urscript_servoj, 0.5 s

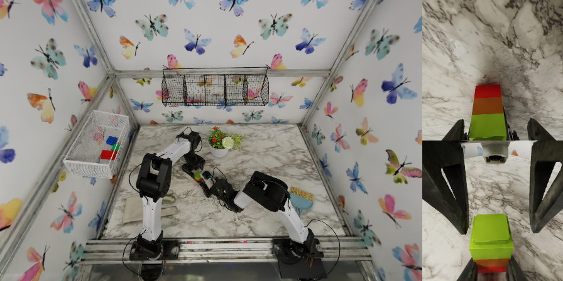R joints 55 132 52 63 5 1, 317 114 25, 63 72 -28, 75 -66 1, 31. L joints -21 120 93 -66 14 -70, 345 136 61, -13 -20 -97, 76 -65 3, 60. Camera -117 65 897, 63 -1 -78, -1 -100 0
servoj([0.9613, 2.3041, 0.9152, 1.0974, 0.0924, 0.0103]) # right
rq_move(169) # right
servoj([-0.3589, 2.0984, 1.6220, -1.1451, 0.2410, -1.2153]) # left
rq_move(87) # left

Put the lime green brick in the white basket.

rq_move(255) # right
servoj([-0.3575, 2.1025, 1.6120, -1.1658, 0.2587, -1.2290]) # left
rq_move(86) # left
